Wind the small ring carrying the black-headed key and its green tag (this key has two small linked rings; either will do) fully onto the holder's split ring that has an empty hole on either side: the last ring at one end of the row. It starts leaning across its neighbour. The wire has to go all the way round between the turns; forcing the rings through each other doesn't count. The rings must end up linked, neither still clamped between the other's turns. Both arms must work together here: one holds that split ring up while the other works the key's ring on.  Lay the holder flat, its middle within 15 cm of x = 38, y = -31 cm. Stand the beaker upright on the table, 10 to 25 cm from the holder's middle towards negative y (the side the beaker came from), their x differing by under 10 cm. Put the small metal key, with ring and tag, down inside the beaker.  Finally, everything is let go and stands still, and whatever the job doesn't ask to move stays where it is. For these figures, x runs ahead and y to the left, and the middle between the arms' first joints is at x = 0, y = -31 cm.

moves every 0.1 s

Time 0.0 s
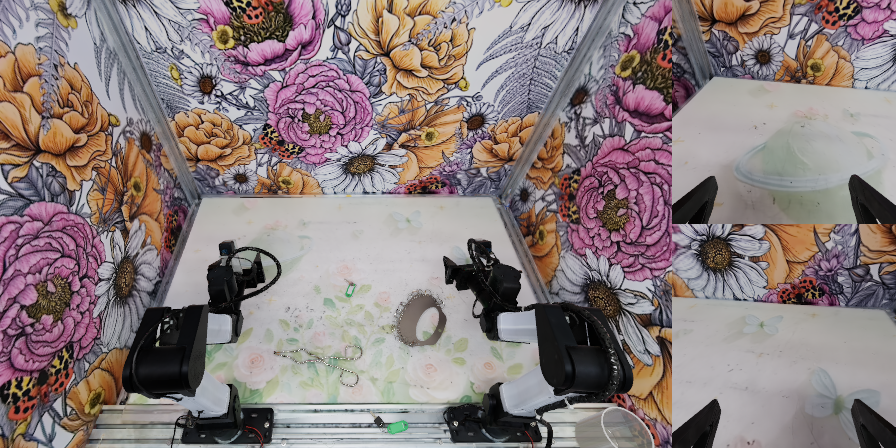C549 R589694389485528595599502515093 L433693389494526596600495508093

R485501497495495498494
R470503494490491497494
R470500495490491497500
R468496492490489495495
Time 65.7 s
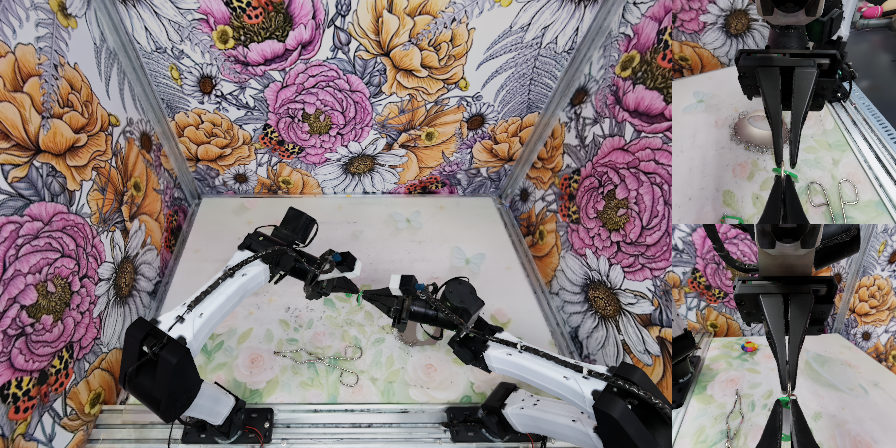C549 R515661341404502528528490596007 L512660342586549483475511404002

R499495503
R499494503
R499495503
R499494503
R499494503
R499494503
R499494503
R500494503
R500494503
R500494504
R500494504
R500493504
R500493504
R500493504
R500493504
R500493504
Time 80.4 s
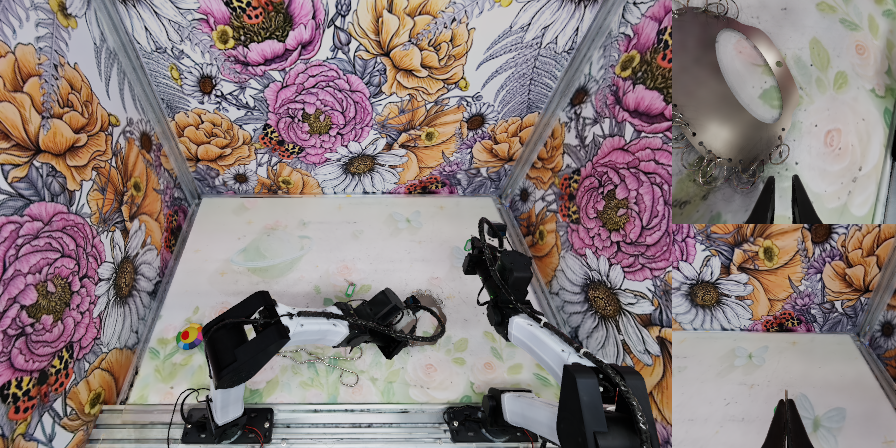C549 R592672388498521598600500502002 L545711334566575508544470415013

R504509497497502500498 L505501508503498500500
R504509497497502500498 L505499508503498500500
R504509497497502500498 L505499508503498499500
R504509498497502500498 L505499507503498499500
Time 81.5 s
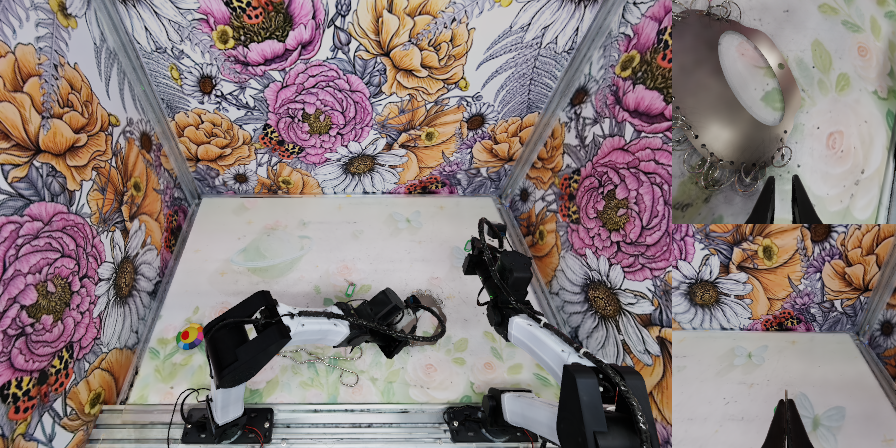C549 R592673388498521598600500502002 L545711334566575509544471415013

R503507498 L504500506
R503507498 L504500505
R503505498 L503499503
R503505499 L502499502
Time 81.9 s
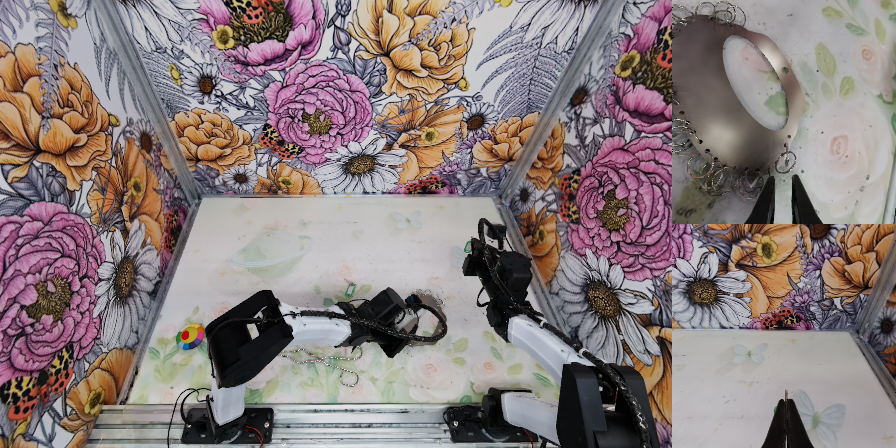C549 R592673388499522598600500501002 L546711335566575511545473415013

R503504499
R503504499
R503504499
R503504499
R503504499 L500500498506498497500
R503503499 L498501495513496493500
R503503499 L495503492517494491500
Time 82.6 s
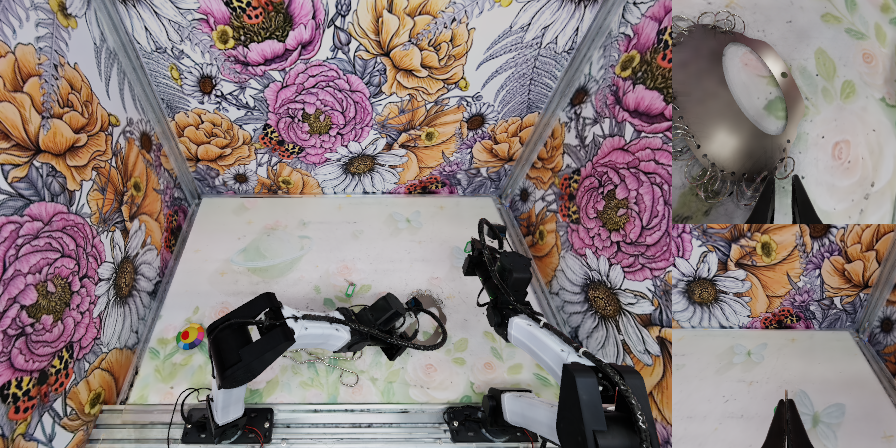C549 R592674387499522598600500501002 L546714334567573516546477414013

R502503499 L494499492520493490500
R502503499 L499486500522492486500
R502503499 L503477504524491483500
R502502499 L503476507519492485500
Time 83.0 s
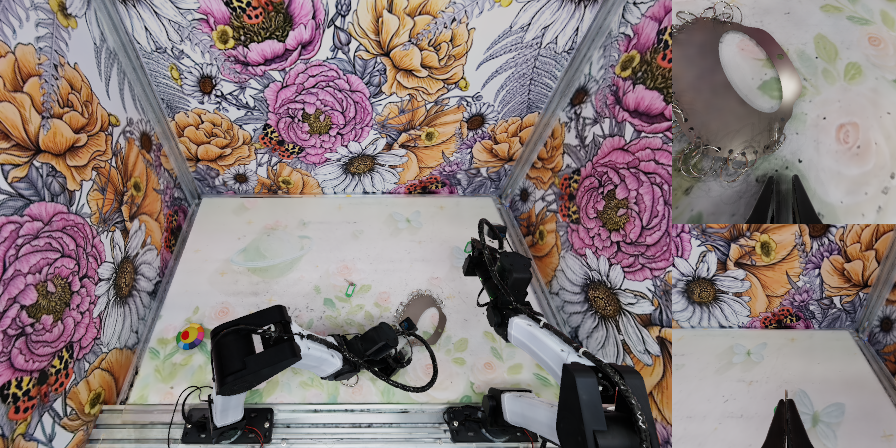C549 R592674387499522597600500501002 L544717330570564531548489413013

R501502499 L501478506519492485500
R501502499 L499482504520492486500
R501502499 L496489503517493490500
R501502499 L496494503512495494500
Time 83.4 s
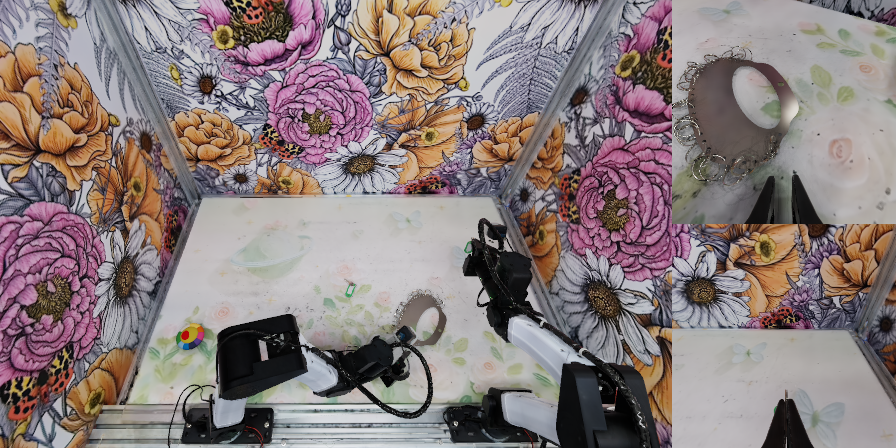C549 R592674387499522597600500501002 L546714329575549544552497414013

R501502499 L496493506507496496500
R501502499 L495494506504497498500
L493499504503498500500
L492502502
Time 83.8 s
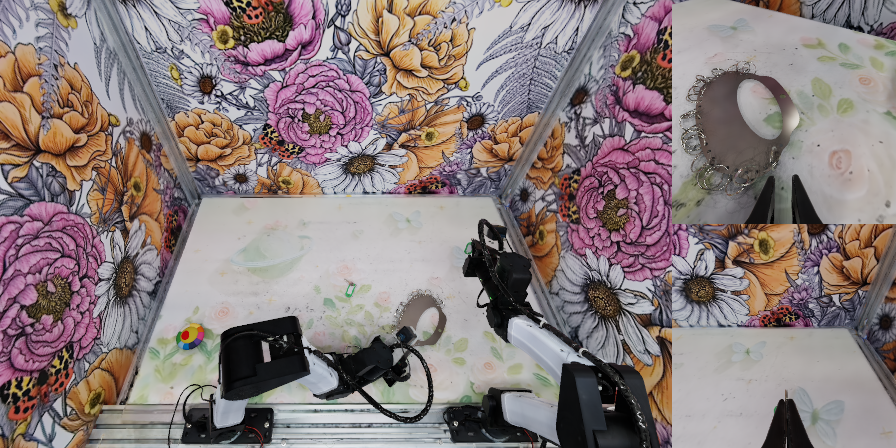C549 R592675387500523597600501500002 L547711330576545547553498415013

L492502501
L492504501
L492504501
L492504500
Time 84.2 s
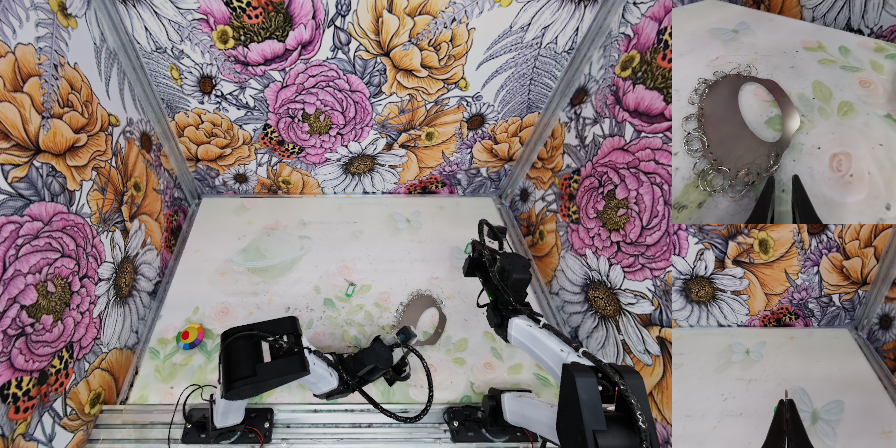C549 R592675387500523597600501500002 L547711330576544548554498416013

L492505500
L492505500
L492505500
L492505500
L492505500
L493504500
L496501501
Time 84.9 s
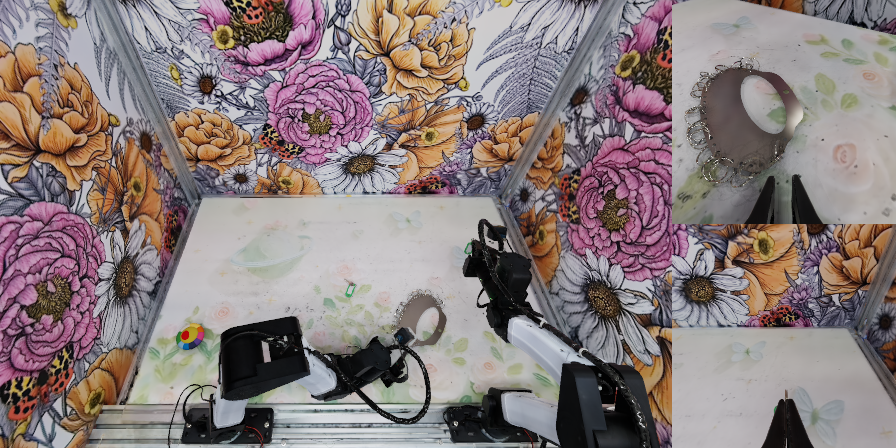C549 R593675387500523597600501500002 L545712330575545548554500416013

L499499501
L500498501
L499498501
L499498501
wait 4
L500498501
L500498501
L500498501
L502497503495501504500
L504497505490503510500
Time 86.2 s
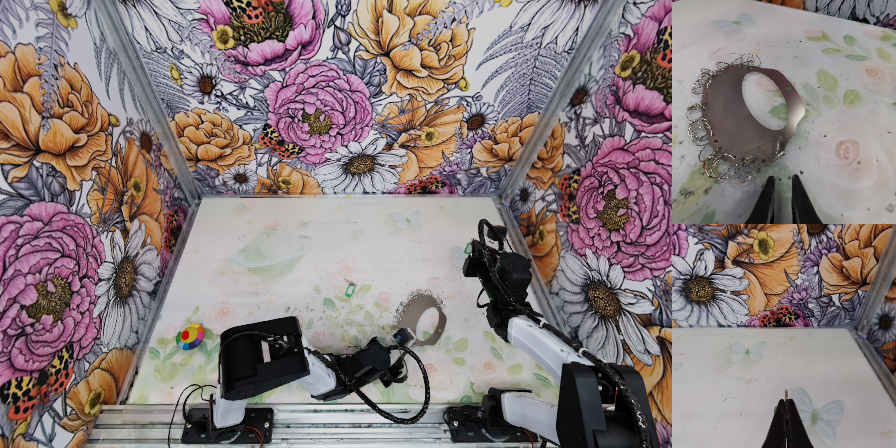C549 R593675387500523597600501500002 L544713330574548548554501416013

L507494506485504514500
L510490504482506515500
L506497499480507517500
L500506495478507520500
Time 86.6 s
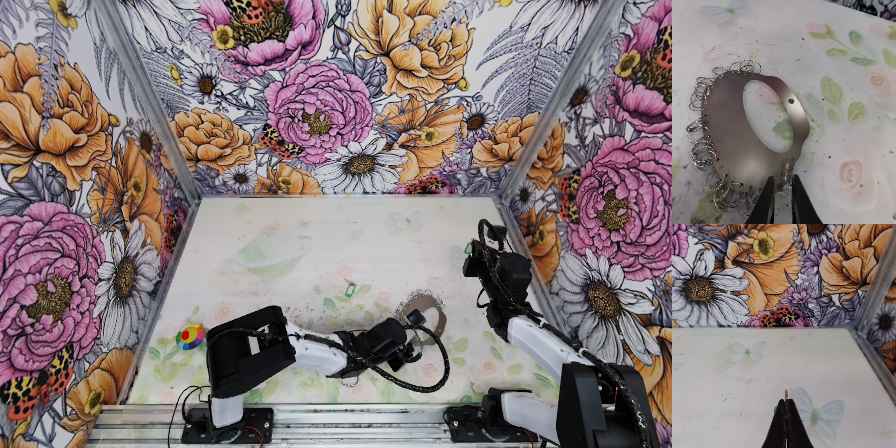C549 R593675387500523597600501500002 L549708335569561539552497414013

L497510493477507522500
L497509492476507522500
L496512492476506523500
L493518491476506524500
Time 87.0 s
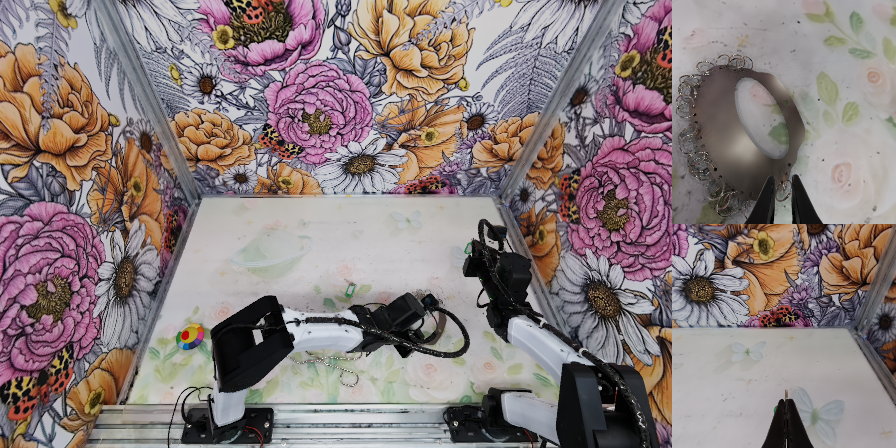C549 R593675387500523597600501500002 L553705338560576525549490413013

L490521490476506524500
L490519490478506522500
L489516488483505517500
L489515488486504513500
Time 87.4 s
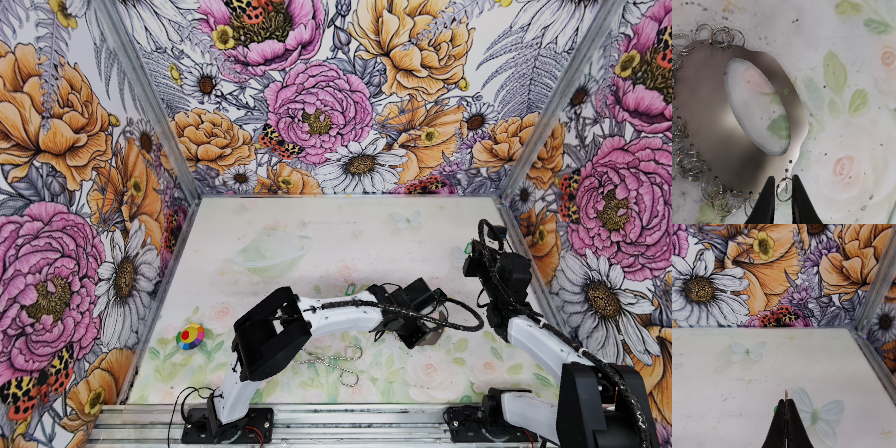C549 R593675387500523597600501500002 L553708338548587512548485413013

L491515488489503510500
L496514493491503508500
L499511496492502506500
L498507496493502504500
